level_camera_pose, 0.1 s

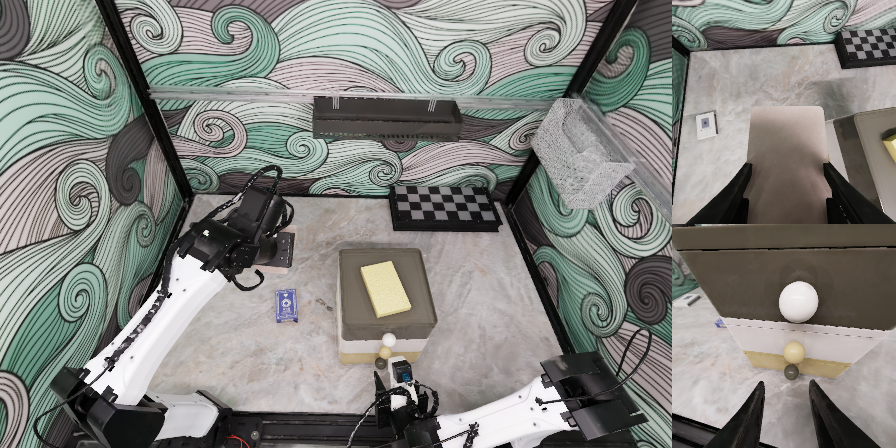R 128 763 242, -19 38 90, 98 0 21, 44. L -115 587 445, 12 78 61, 99 -5 -13, 58. Camera 877, 2 75 66, 100 -2 0
R532691310481538590598500521044 L471647361512578561599495487058

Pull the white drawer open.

R532691310481538591598499521043 L471647361512578561599495487053
